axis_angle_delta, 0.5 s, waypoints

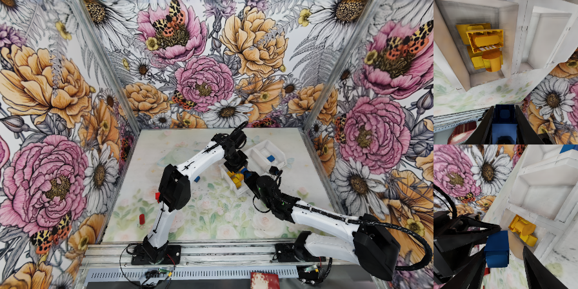R 291 -104 149, 85 30 -43, -20 -56 -80, 55. L 329 -79 150, 0 -49 -87, 51 -75 42, 31. Camera -136 54 887, 65 -1 -76, -2 -100 0

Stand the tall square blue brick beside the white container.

right position: 0.4 0.6 0.6; rotation: 0.48 -0.57 0.67 1.4; gripper: 5.5
left position: 0.0 0.0 0.0; gripper: 2.0
